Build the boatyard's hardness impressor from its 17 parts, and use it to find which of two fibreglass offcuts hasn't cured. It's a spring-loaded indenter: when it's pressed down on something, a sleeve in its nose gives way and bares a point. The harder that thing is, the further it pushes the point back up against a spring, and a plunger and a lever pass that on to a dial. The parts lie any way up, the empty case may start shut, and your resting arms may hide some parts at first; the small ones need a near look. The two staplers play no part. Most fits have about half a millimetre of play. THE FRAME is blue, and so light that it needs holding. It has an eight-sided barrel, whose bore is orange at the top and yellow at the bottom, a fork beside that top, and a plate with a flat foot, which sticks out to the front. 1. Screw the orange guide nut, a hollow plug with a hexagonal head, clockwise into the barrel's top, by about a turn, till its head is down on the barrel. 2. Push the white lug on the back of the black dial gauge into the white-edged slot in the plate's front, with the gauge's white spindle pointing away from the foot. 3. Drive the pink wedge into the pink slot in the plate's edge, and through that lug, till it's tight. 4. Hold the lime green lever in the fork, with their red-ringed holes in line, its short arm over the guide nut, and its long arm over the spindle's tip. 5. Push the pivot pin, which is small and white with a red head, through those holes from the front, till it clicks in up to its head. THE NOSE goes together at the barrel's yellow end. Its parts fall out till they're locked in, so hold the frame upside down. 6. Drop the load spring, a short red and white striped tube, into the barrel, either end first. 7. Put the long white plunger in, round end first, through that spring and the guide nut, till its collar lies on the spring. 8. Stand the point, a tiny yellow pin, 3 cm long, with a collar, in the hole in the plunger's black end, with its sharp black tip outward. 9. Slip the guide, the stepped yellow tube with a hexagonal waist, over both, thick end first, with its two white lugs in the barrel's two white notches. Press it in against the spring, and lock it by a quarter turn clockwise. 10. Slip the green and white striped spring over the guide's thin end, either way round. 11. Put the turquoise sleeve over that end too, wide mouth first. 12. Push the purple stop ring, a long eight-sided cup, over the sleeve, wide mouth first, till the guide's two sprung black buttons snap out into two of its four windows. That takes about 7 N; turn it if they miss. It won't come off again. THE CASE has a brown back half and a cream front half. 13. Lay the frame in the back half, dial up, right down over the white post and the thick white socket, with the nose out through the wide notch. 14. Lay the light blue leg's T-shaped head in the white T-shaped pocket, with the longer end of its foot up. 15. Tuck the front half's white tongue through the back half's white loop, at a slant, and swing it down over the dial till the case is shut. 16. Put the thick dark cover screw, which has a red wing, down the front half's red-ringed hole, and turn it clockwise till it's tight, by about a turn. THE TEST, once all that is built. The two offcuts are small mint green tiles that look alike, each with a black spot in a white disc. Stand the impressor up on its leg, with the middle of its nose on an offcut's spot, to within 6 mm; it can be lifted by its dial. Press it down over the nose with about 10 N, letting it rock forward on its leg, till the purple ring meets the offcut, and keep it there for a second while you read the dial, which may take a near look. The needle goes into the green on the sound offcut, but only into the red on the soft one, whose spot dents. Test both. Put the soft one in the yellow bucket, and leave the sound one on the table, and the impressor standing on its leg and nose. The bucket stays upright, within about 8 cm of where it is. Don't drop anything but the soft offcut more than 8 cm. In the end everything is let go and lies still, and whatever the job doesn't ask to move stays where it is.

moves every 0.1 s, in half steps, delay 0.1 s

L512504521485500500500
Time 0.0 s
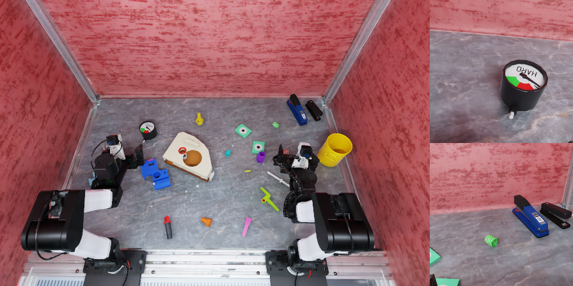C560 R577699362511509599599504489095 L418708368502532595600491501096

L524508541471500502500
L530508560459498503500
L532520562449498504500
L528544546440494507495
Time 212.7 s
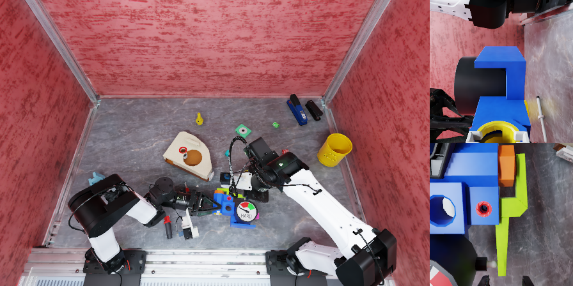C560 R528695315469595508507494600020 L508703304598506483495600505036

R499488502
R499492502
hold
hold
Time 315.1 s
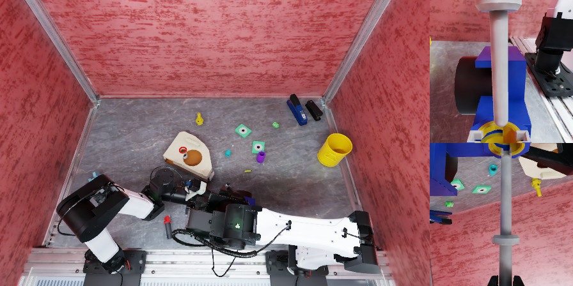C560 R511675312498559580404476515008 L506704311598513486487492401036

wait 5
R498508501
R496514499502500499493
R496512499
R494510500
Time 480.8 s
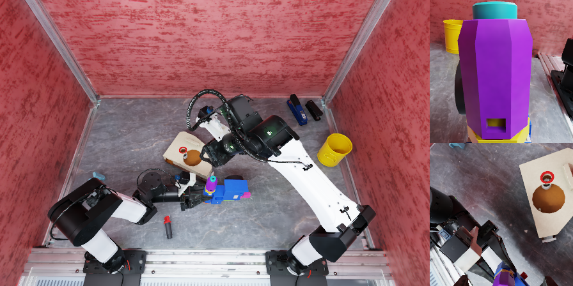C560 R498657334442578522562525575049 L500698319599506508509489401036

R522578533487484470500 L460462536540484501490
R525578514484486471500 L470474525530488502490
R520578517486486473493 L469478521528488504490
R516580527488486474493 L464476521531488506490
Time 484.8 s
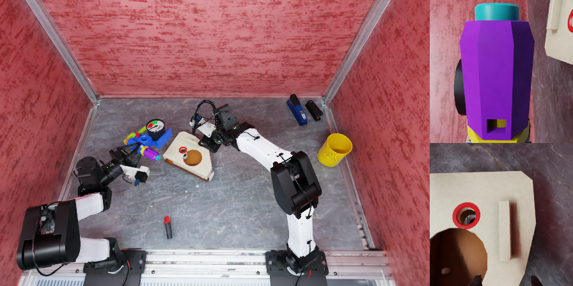C560 R489707373440574531547501588030 L436693358559511580499599487036

R480506510507496509500 L477468521515492508490
R479508508506496507500 L475470522515492508490
R479510506506496507500 L477474521512492507490
R480502504504496507500 L480474518512494507490
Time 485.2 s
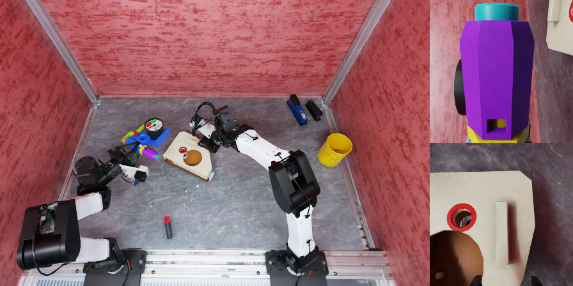C560 R489709374440573532547500588030 L435693359558511581495599489036

R480496504504496507500 L484472517512494505490
R482492503504496507500 L484470517511494503490
R482492503504496507500 L486470516511494503490
R482492503504496507500 L486470516511496501490
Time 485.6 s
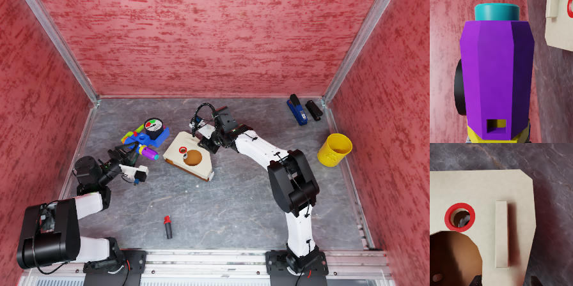C560 R488710374440573532547500588030 L434693359557511581494599490036

R484492502504496507500 L487474514509496502490
R486494502504498505500 L492482509506496500490
R489496499 L497492503
R494498500
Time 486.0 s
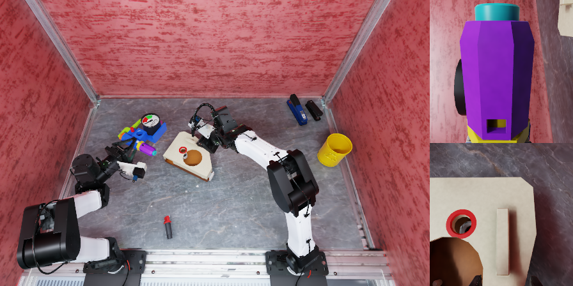C560 R487709374438571533546499589030 L432690361555508583493600495036

hold
hold
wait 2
R491514507
R480526512
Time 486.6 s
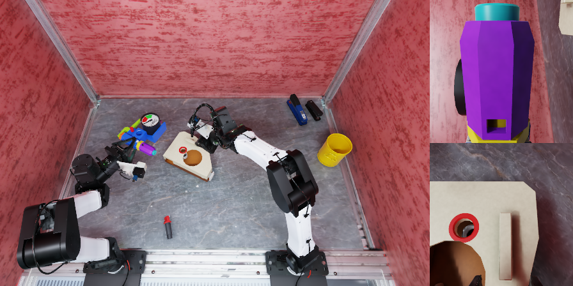C560 R486709374437571533545499589030 L432690361555508583493600495036

R477528513
R473518516
R473498522
R475486528509502504500
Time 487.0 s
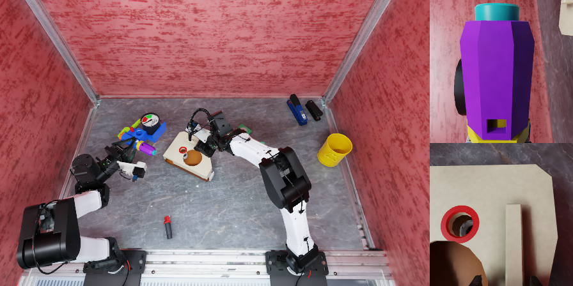C560 R484717374438573529545502589030 L432690361555508583494600494036

R479486527509502504500
R483488521507502502500
R485492519506502500500
R485492519506502500500
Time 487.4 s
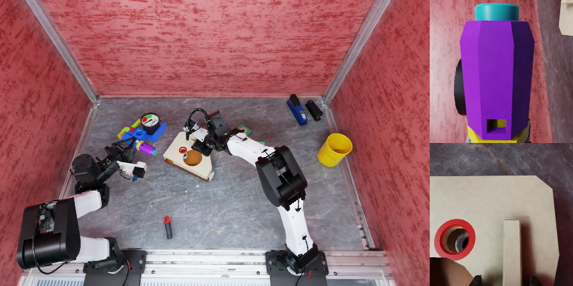C560 R481718375437572530545502590030 L432690361555508583494600494036

R485494519506502500500
R488496518
R492496515
R495496512
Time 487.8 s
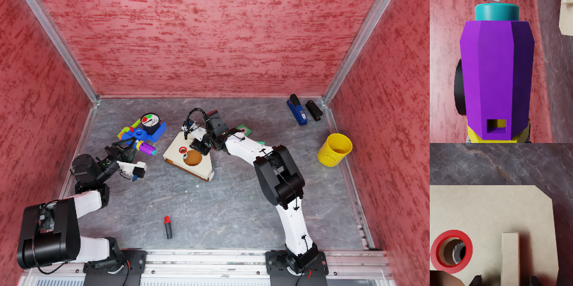C560 R479718377436571530544501590030 L432690361555508583494600494036

R496496509
R498496509
R498496509
R500496506
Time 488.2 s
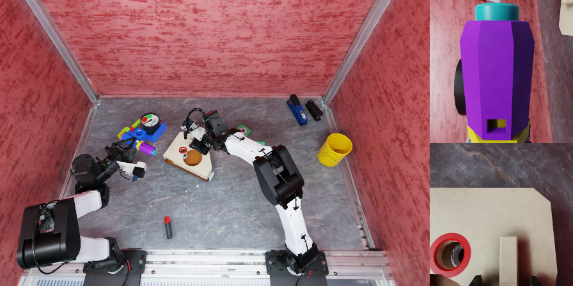C560 R479718377436571531544501590030 L432690361555508583494600494036

R499494504
R501496504
R501496502
hold
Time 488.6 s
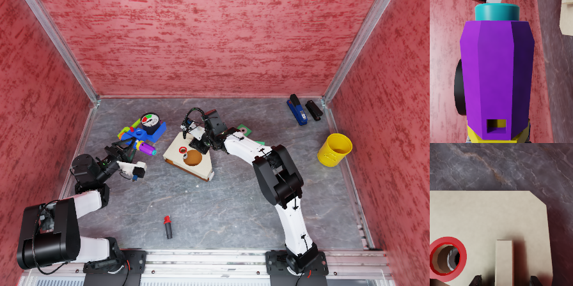C560 R479718378437571532545499589030 L432689361555508583494600495036

hold
hold
hold
hold
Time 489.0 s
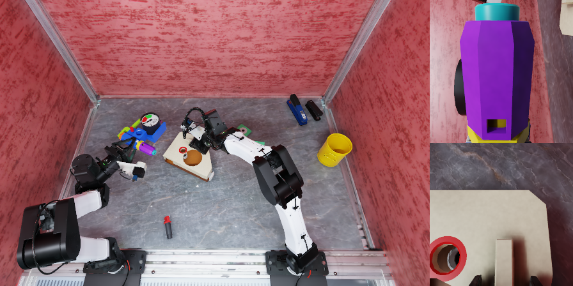C560 R479718378438571532545499589030 L432689361555508583494600495036

R500498500500500500470
R500498500500500500470
R500498500500500500489
R500498500501500502490
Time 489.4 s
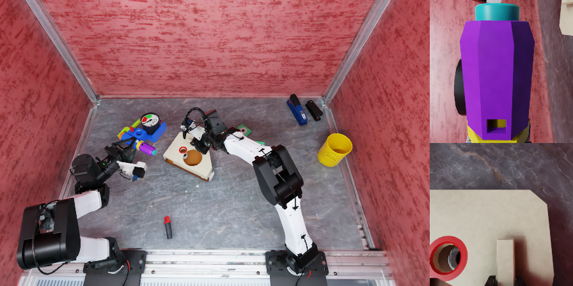C560 R479718378438571532545500589011 L432689361555508583494600494036

R500498500501500502490
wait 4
R501500498
R505502495500498500490
R509502489
R516502483498496501490
R519502472498492499490
R523506462497488497490
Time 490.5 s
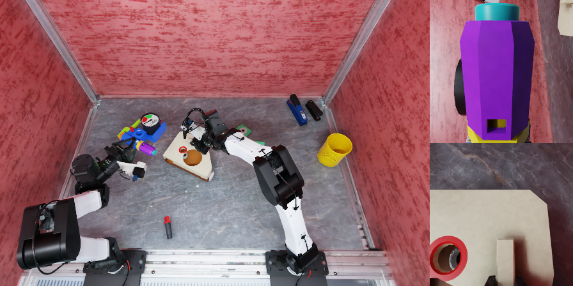C560 R479718378436570533545499589012 L432690361555508583494600494036

R527508449496486495490
R529510440495482495490
R531510433494480493490
R531510433494480493490
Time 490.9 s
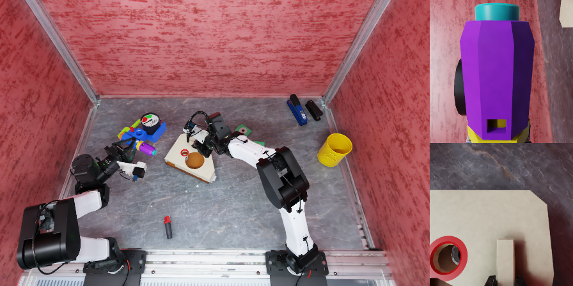C560 R481717374434569531542499591012 L432690361555508583494600494036

R532510430494480493490
R534510430494478493490
R534510430494478493490
R533510434494480493490
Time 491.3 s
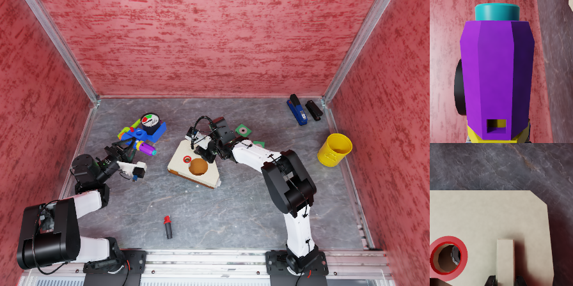C560 R484717367432569527535498594012 L432690361555508583494600494036

R528510446492484494490
R526510451492486494490
R524510454492488494490
R526510453492488494490
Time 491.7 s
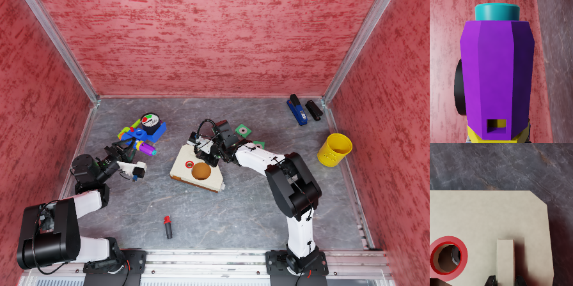C560 R485717362431569523530498595012 L432690361555508583494600494036

R525510457492490494490
R524508460492490494490
R526508459491490492490
R524508460491490492490
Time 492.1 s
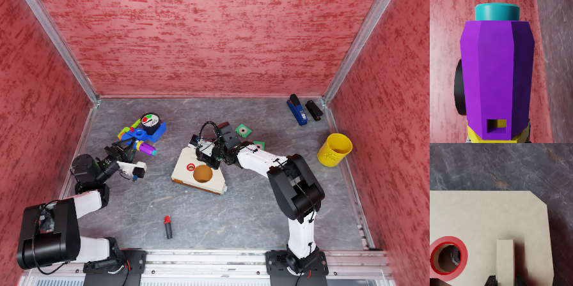C560 R487717359430568521527497596012 L432690361555508583494600494036

R524508460492490494490
R523508462492492494490
R521508465492492494490
R518508470492494494490
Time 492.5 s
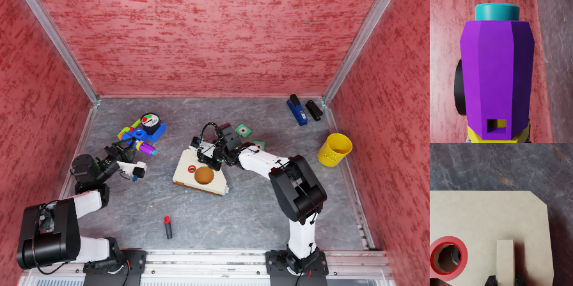C560 R487717358430569520525497597012 L432690361555508583494600494036

R518508470490494495490
R518508470490494495490
R519508472490494495490
R516508475492496494490
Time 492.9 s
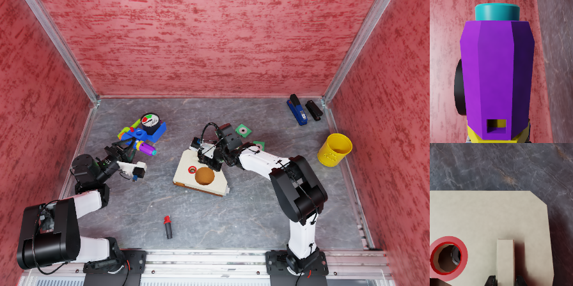C560 R488717357430569519524497597012 L432690361555508583494600494036

R511508480492498494490
R508508485493500496490
R504508491495500497490
R503508495
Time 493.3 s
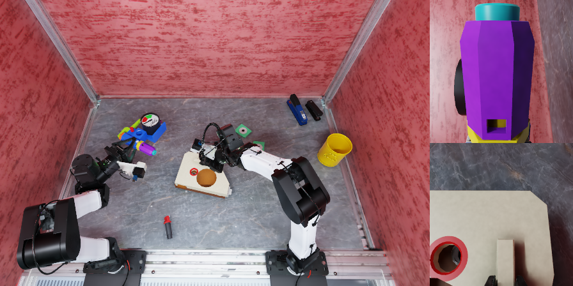C560 R489717355431570517522498597012 L432690361555508583494600494036

R503508495
R503508495
R503508495
R503506495
R503506495
R503506495
R503506497
R501506498
R501506498
R501506498
R501506498
R501506498
R501506498
R502506499
R501506498
R503498503499502504490
R505488509500502508490
R507482509500502515490
R504476507504502520490
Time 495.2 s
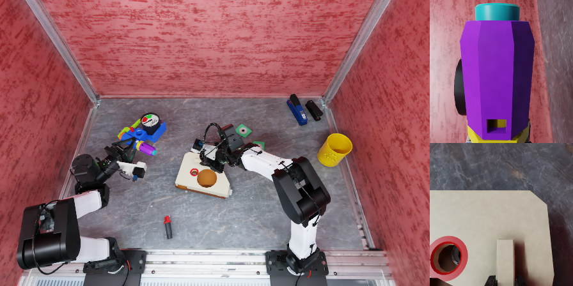C560 R490717354430569516522499598012 L432690361555508583494600494036

R502466508507502525490
R497456511512502528490
R492448515515502531490
R489442520516502535490
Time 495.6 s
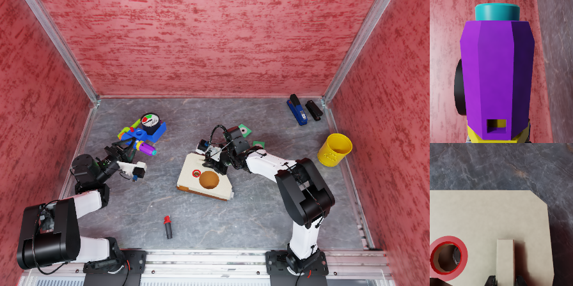C560 R492717353425564516523503597012 L432690361555508583494600494036

R481442522518500532490
R475440522519498530490
R467442522520498526490
R460442522521496521490
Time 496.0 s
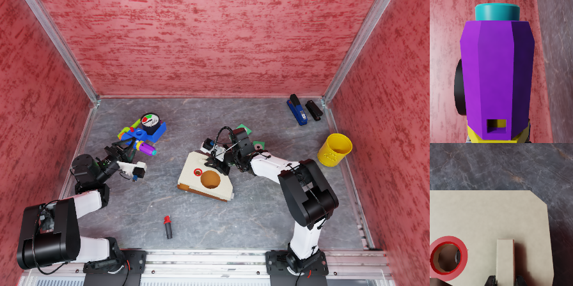C560 R494716353421559517526506596012 L432690361555508583494600494036

R456442521521494521490
R452438522523494521490
R446438524523494521490
R447436526523494521490
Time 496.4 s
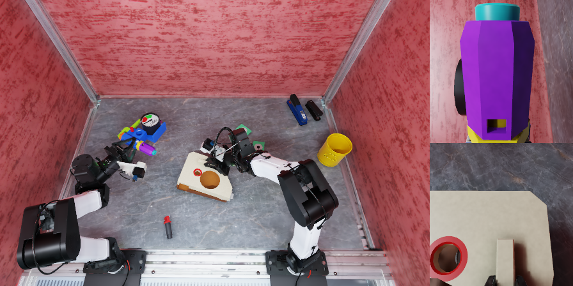C560 R493716353421559517526507596012 L432690361555508583494600494036

R452436528523496521490
R455438534524496520490
R460438536524498520490
R461438538526498520490
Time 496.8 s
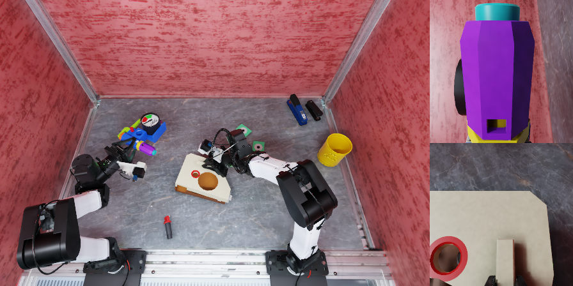C560 R492716351420559515525509596012 L432690361555508583494600494036

R461436538526496520490
R465438537526496520490
R473446535526498518490
R482456530523500514490
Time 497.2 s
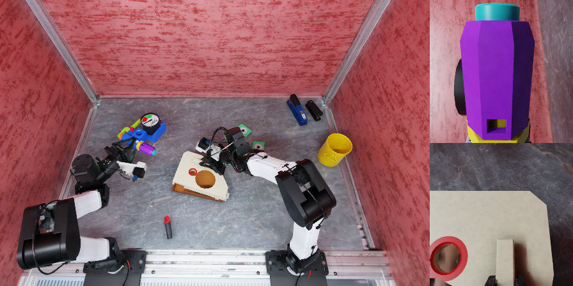C560 R489713353419556516524507597012 L432690361555508583494600494036

R488468522518500512490
R490474517515500508490
R494480514512500505490
R497488511507500502490
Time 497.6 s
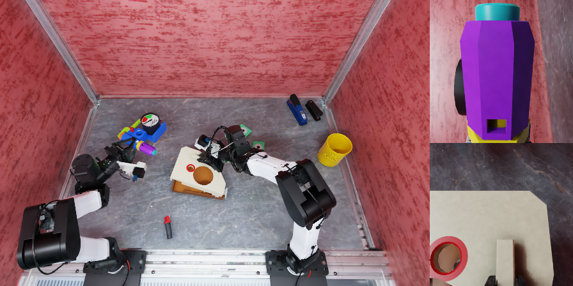C560 R487709355416551519523502597012 L432690361555508583494600494036

R500494506
hold
R504506499
R504506499
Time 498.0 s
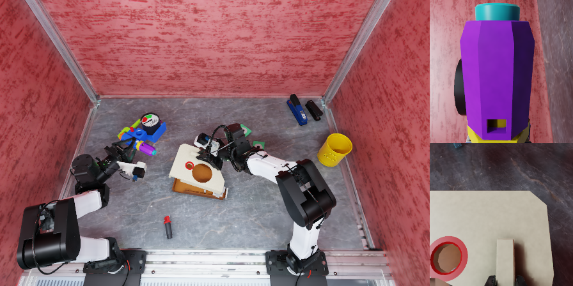C560 R486707356415549520523500597012 L432690361555508583494600494036

R504506499
R504506499
R504506499
R504506499
R504506499
R504506499
R501504498
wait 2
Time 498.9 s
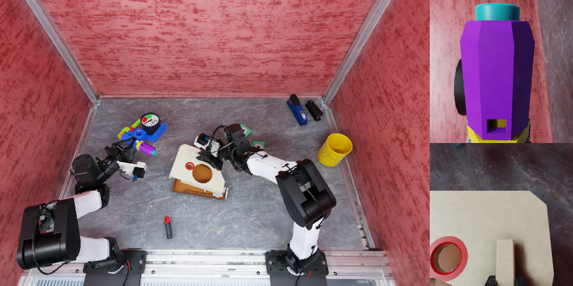C560 R487708356415550519523500597012 L432690361555508583494600494036

R502484499
R502468499
R522442498501500496490
R541414497506502492490
R566422490511500487490
